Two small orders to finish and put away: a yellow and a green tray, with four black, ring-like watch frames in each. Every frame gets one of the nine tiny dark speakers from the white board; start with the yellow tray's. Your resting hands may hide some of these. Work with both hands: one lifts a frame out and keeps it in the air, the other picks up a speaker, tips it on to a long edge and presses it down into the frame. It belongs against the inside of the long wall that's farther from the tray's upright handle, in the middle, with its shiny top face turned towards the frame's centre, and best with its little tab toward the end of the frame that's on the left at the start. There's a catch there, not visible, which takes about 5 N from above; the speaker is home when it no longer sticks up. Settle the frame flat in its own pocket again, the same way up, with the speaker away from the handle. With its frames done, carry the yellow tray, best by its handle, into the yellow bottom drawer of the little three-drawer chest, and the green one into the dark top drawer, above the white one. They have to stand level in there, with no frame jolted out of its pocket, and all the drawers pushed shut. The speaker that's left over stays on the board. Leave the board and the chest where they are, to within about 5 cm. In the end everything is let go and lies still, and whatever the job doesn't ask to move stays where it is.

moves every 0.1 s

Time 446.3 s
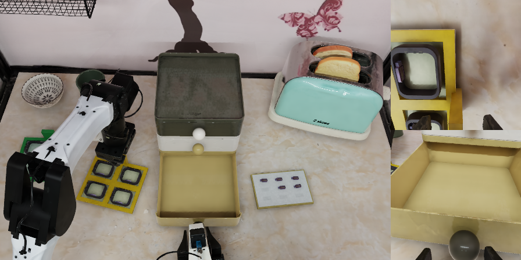C558 R504705309488530595599495515048 L455710362495600498523503597043

R515501477498502501489 L500506498
R525503481498502500489
R532505487498503499476
R531506491499502499481 L500499497
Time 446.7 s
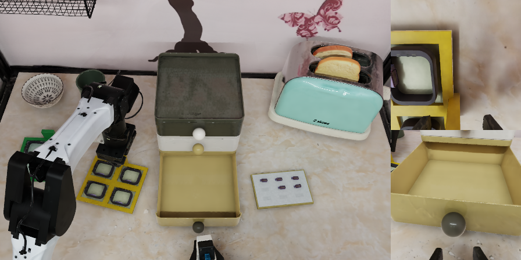C558 R509703304488530594599496514024 L455712362495600499523502597043

R525505493499502499490 L499499496
R521505494 L499497497
R516504495 L500495499
R512505496 L500493501
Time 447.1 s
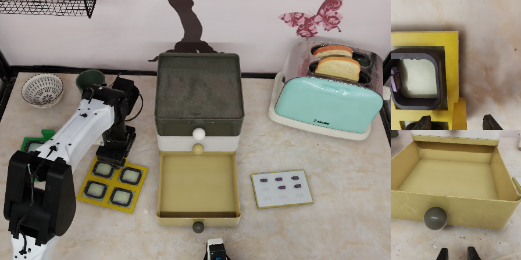C558 R514703302489530595599495514019 L455713361495600498523503597043

R512506496498501500492 L500493501
R513505496498501500492 L500494501
R515505495498501500495 L500494501
R515506495 L500495500
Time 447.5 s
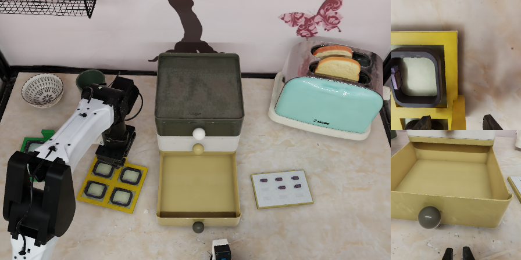C558 R516702302489530595599496513011 L455712361495600499523502597043

R512507496 L500497500
R510508497
R508507498
R507507498
R507507498
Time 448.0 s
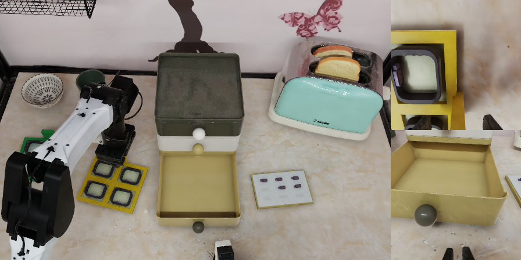C558 R517702301489531595599496513011 L455711361495600500523502597043

R507507498
R506506498
R503504499
R501502499
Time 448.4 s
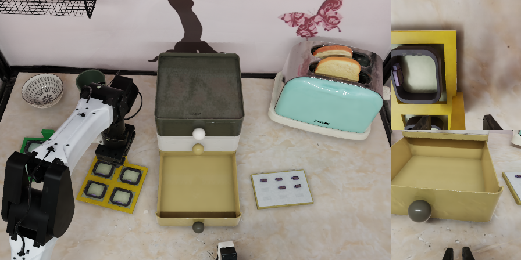C558 R519704301490531594599496512011 L455711361495600500523502597043

hold
hold
hold
hold
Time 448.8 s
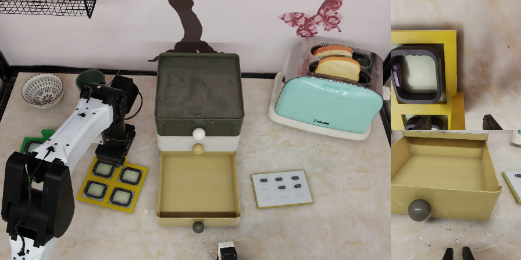C558 R519704301490532594599496512011 L455711361495600500523502597043

L500501500500500500476
L500501500500500500476
L500501500500500500475
L500501500500500500486
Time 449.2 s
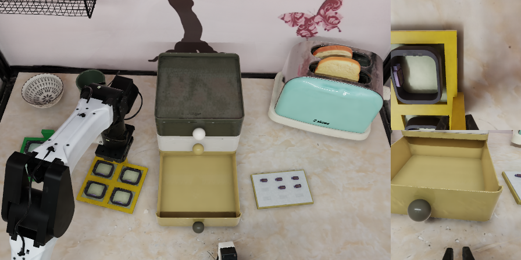C558 R519704301490532594599496512011 L455711361495600499523502597011

L500501500500500500488
L500501500500500500490
L500497499500500500491
L500493498500500500491
L500487495500503500491
L499482492500505500491
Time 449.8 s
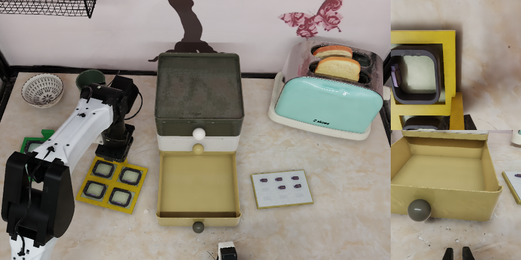C558 R519704301490532594599496512011 L455711361495600499523502597010

L498473486500511500491
L498463481500517500491
L499458479501522500491
L501457478501525500491
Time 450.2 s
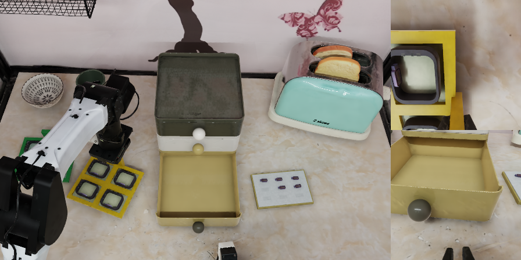C558 R519704301490532594599496512011 L455704357495600500535501594010

L505464476500528500491
L508470474499529500491
L511475474499530500491
L513477474500530500491
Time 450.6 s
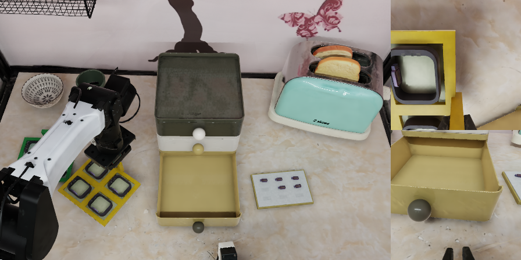C558 R519704301490532594599496512011 L457697349496600501558502581010

L514477476500530500491
L515478478501530500491
L515479480501530500491
L514480479501530500491
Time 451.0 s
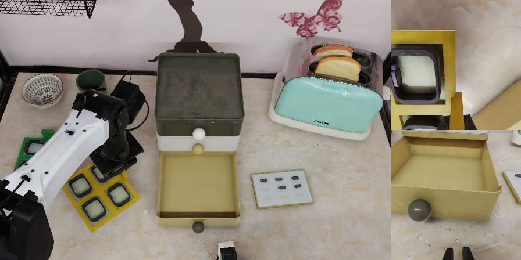C558 R519704301490532594599496512011 L463692342496600502578502562010

L513480479501530500491
L513480479501530500491
L513480480501530500491
L514481480501530500491
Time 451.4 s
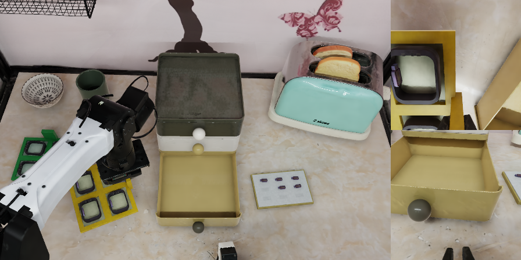C558 R519704301490532594599496512011 L468688336497600502592502538010

L514483481501530499491
L514484481501530499491
L515484482501530500491
L516484482501530500491
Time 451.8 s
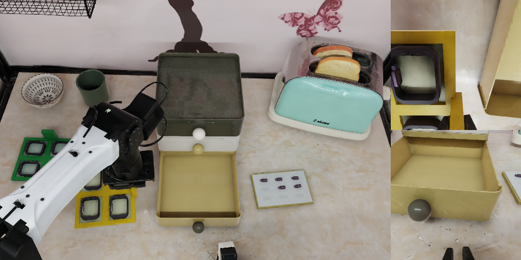C558 R519704301490532594599496512011 L473686329499600502599501511010

L517486482501530500491
L516486483501530499491
L516487484502530499491
L516487485502530499491
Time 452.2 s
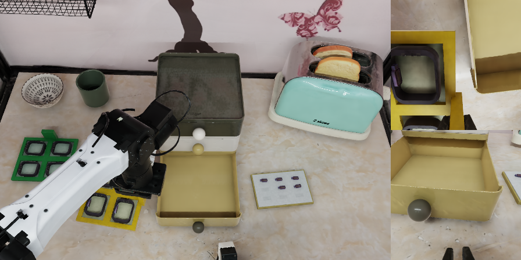C558 R519704301490532594599496512011 L478684324499600502599501483010

L517488485502530499491
L518489486502530499491
L519490487502530499491
L520490488502530498491
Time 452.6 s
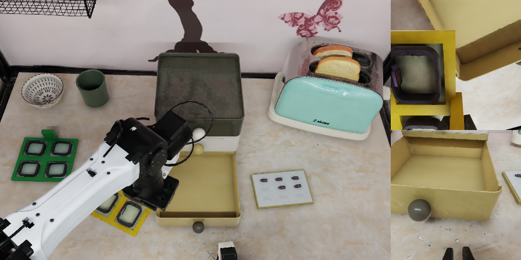C558 R519704301490532594599496512011 L484684318500600501590501456010

L520490489502529498491
L521490490502529498491
L522490491502530497491
L523490493503530497491
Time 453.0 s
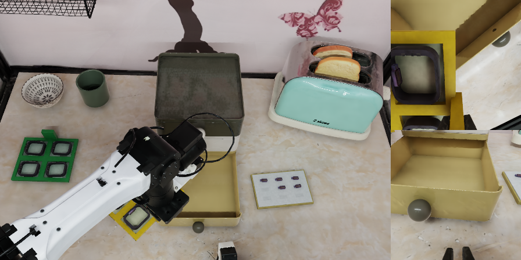C558 R519704301490532594599496512011 L488683313500600500575500433010

L524491496503530497491
L524493498502530498491
L525497501501530497491
L524501502499530498491
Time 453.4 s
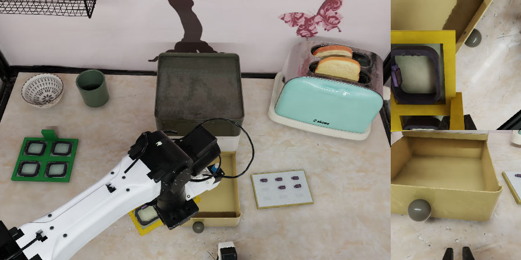C558 R519704301490532594599496512011 L494682311502600501554500416010

L524504504498530498491
L524504506497529498491
L519502505498522497491
L517502505498520497491
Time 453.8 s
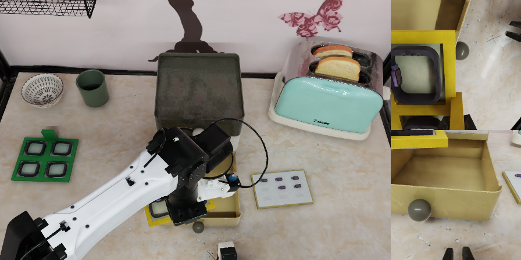C558 R519704301490532594599496512011 L499684313502600497532496405010

L515501504498519498491
L517500505499519497491
L516501504499516497491
L514502502498515498491
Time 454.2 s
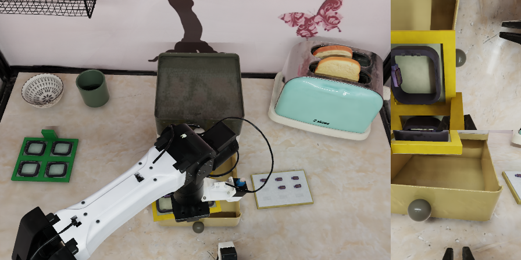C558 R519704301489532594599496512011 L501684314502600495518495402010

L514501503498514498491
L515502504498515497491
L514502503498514497491
L511501501499511498491
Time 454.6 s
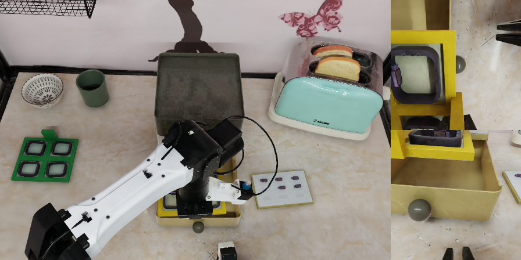C558 R519704301489532594599496512011 L503685315502600493507493401010

L509500501499507498491
L507499500499505498491
L507499501500503498491
L508500501500503497491
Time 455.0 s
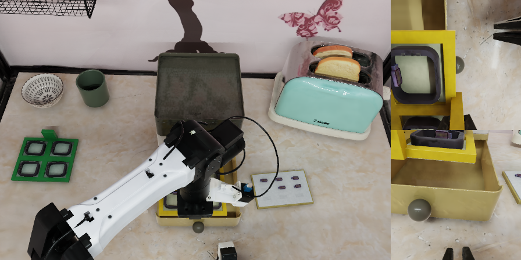C558 R519704301489532594599496512011 L504685315502600493504493400010

L508500502500503497491
L507500502500502498491
L506500502
L503500500
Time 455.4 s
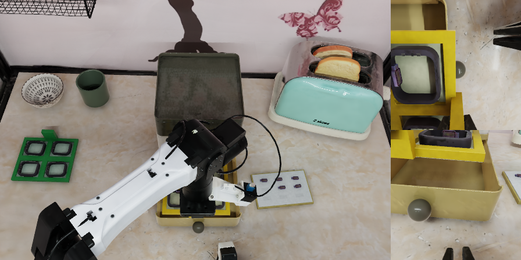C558 R519704301490532594599496512011 L505685315503600493502492400010

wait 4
L500502502
L500505504
L500505504
L501507505500500499491
L501509506
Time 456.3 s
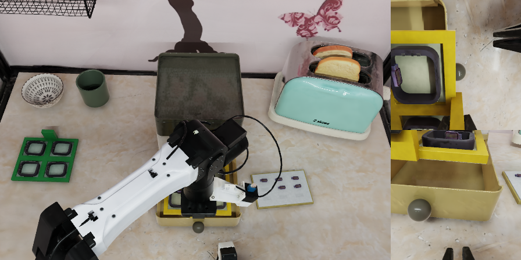C558 R519704301489532594599496512011 L506686315504600493501493400010

L501509505
L500512505
L499513505499499500491
L498512505
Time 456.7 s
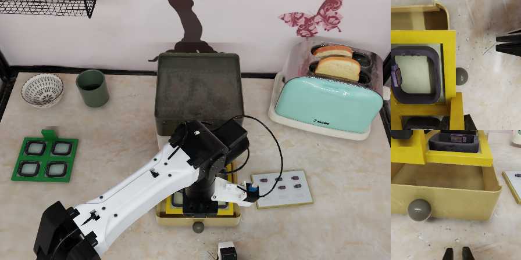C558 R519704301490532594599496512011 L507687316505600493501493400010

L498512506
L498512508
L497511507
L497511508
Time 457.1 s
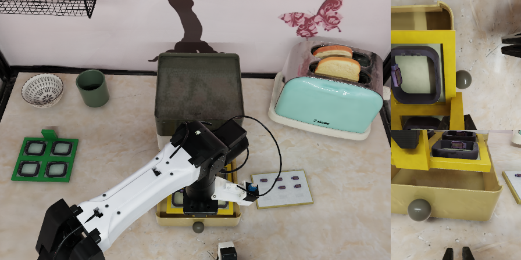C558 R519704301490532594599496512011 L507689317505600493501493400010

L497511509
L497510508
L497509509
L498508510
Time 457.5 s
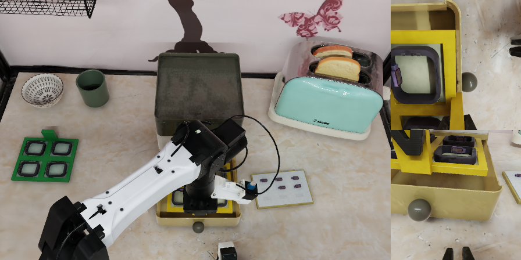C558 R519704301489532594599496512011 L507691319504600492501492400010

L498506509
L499506510
L499505511
L500504511
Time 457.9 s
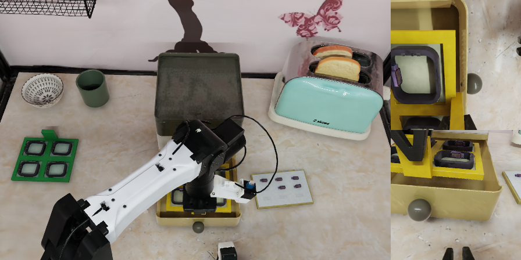C558 R519704301489532594599496512011 L506693320504600491501491400010

L500505511
L500507511
L499506509
L499507509502499499491
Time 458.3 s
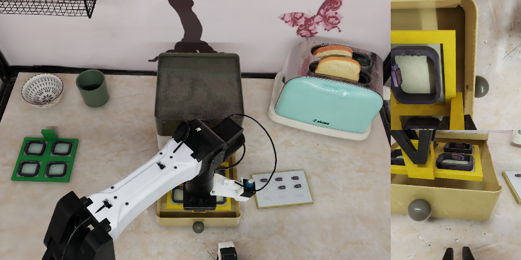C558 R519704301489532594599496512011 L507695322504600492501492400010

L499507508503499499491
L498508507
L497510506
L497508506503499500491
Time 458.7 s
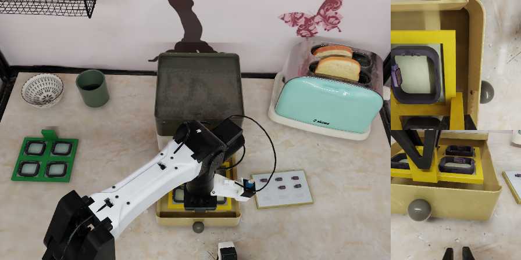C558 R519704301489532594599496512011 L507697322505600493501493400010

L496509506503499500491
L495509506503499501491
L496506507504499500491
L496504508505499500491
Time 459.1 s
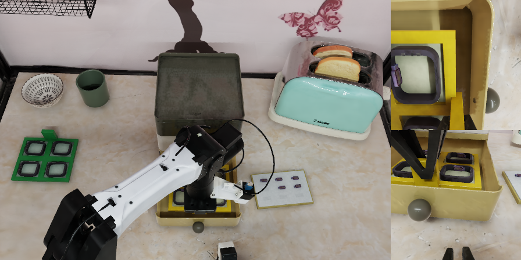C558 R519704301489532594599496512011 L507701323505600493501493400010

L496505508505499500491
L496503509506499500491
L496501509506499500491
L496501508506499500491
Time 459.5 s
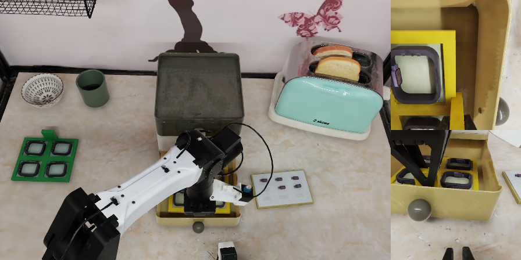C558 R519704301489532594599496512011 L507705323504600494501494400010

L496500509506499500491
L496499508506499500491
L497499507505499500491
L496500506505499500491
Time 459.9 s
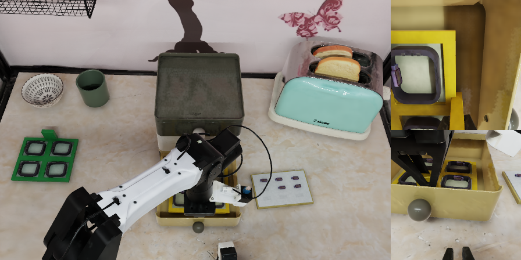C558 R519704301489532594599496512011 L507707324504600495501495400010

L496501506505499500491
L496502505504499500491
L496501505504499500491
L500500500500500500491
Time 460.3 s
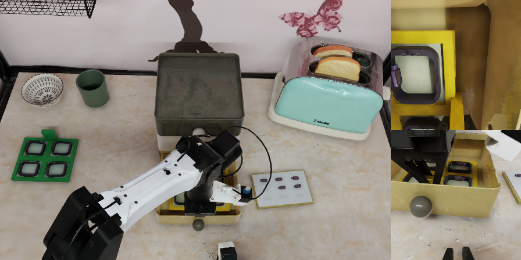C558 R519704301489532594599496512011 L507709325505600498501498400010

L500500500
hold
hold
hold
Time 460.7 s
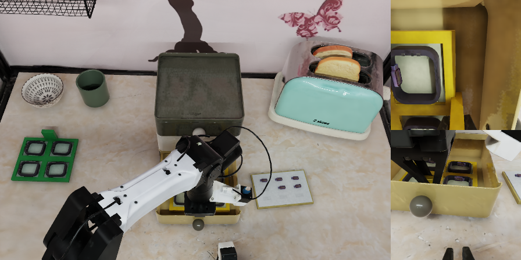C558 R519704301489532594599496512011 L507708325505600498501497400010

hold
hold
hold
hold
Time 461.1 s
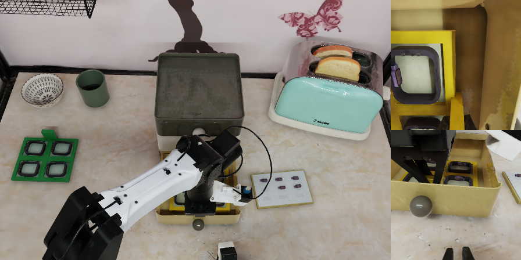C558 R519704301489532594599496512011 L507708325505600497501497400010

L499501501501500500514
L499501501501500500505
L499501501501500500512
hold
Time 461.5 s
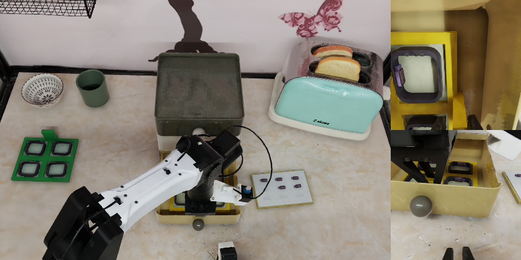C558 R519704301489532594599496512011 L508708325505600498501498400020

L498496500500500501505
L498491499
L498486499
L498483499
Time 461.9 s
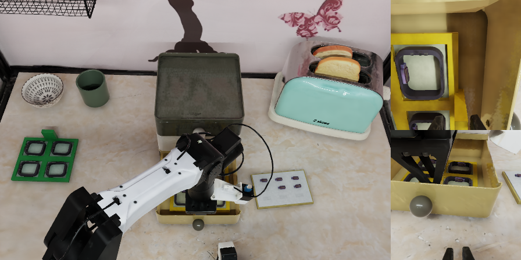C558 R519704301489532594599496512011 L508706326506600498501498400022

L497478498
L496474497
L496466497
L495461497
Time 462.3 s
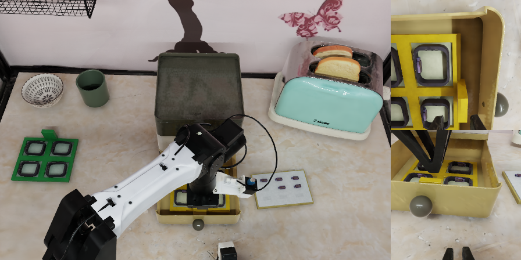C558 R519704301489532594599496512011 L509697327507600500500500400022

L489464495499498502500
L482471493499497502500
L468484492500491500500
L460484494505485496500
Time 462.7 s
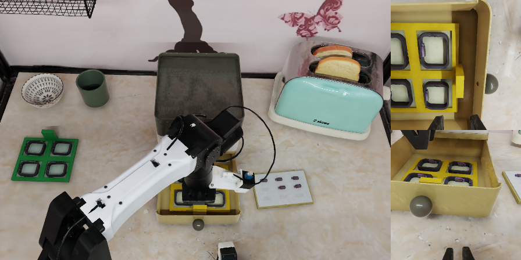C558 R519704301489532594599496512011 L504692325506600498504498400022

L455482498510480491500
L460480506516478487500
L479484511515483488500
L480489513515483488500
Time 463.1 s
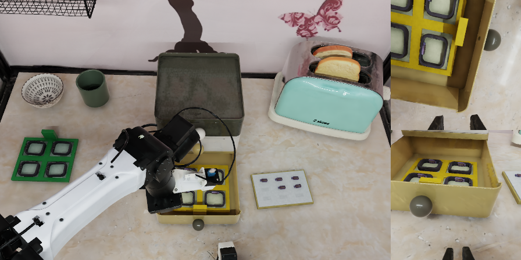C558 R519704301489532594599496512011 L490689322513599508522505403022

L476493513515481488500
L478495508511485492500
L474488511513483490500
L473487513515482489500
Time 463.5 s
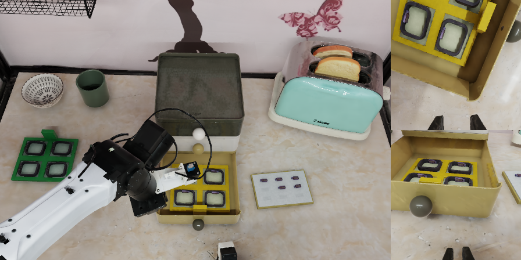C558 R519704301489532594599496512011 L482689323518597518537511408022

L476492507511485491500
L472491511512483491500
L472491515514482489500
L476494510512485491500
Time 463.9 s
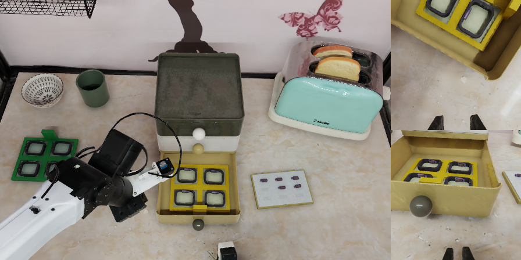C558 R519704301489532594599496512011 L471690324521593529552514416022

L472492513513483491505
L472491517515483489505
L477494514512486491500
L473494517512484490506
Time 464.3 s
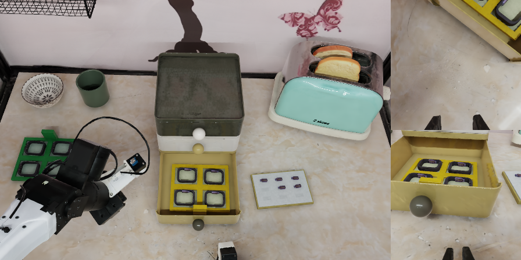C558 R519704301489532594599496512011 L461691326521589540566518427028

L474493521514483489506
L479495516512487490500
L475494518513485490506
L474492521515485489506
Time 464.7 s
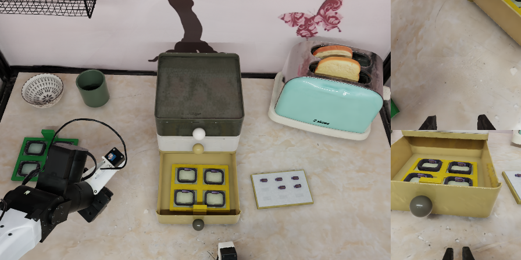C558 R519704301489532594599496512011 L452692329520584550577518439035

L478492518513487490500
L474492519514486489506
L473491522516485488506
L478491518514487490500
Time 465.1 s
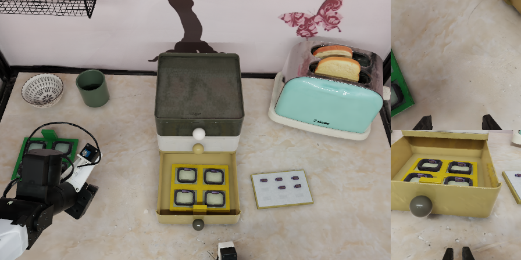C558 R519704301489532594599496512011 L442695333517579559587516454042

L474491520514486490506
L472489522516485489506
L477490518514488491500
L472492519514486491506
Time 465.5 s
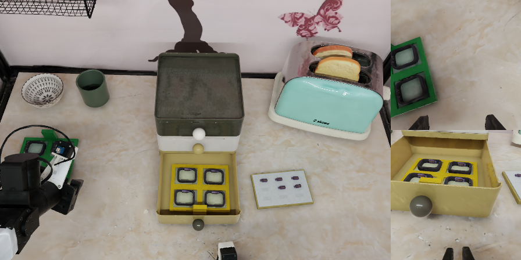C558 R519704301489532594599496512011 L432695337512572568594513470049

L471493521516485490506
L477495518513487491500
L473497518513486491506
L475493519514487491506
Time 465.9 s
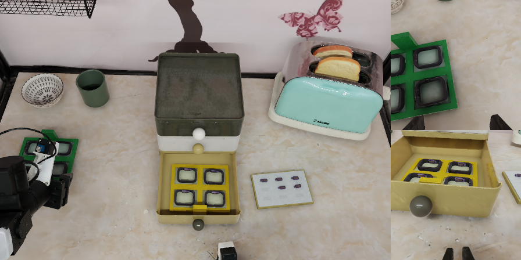C558 R519704301489532594599496512011 L424696341507566575598508484056

L474493519514487492500
L477497515512488493500
L484497514511491494500
L488498511510493495500
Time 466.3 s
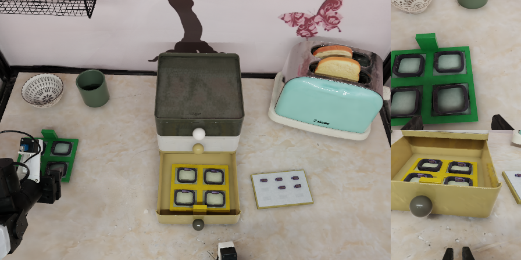C558 R519704301489532594599496512011 L417699345501561579600503496058

L490498510509495496500
L494498507508497498500
L497499506507498498500
L499501504506499499500
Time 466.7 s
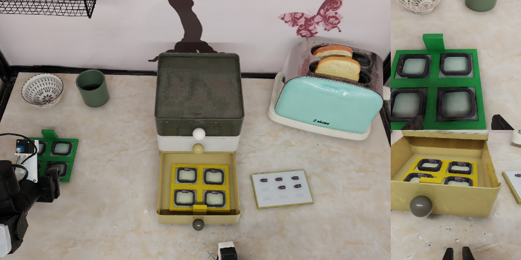C558 R519704301489532594599496512011 L415700346500558581600501499058

L499502504506499499500
L499503503505499499500
L499499503505499499500
L499496503505499499500
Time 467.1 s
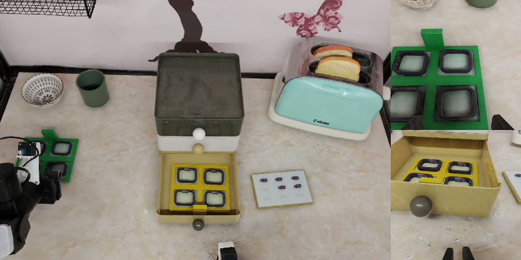C558 R519704301489532594599496512011 L415703346500558581600501499058

L499494503505499499500
L499495502505499499500
L499496501504499499500
L500496501504499499500
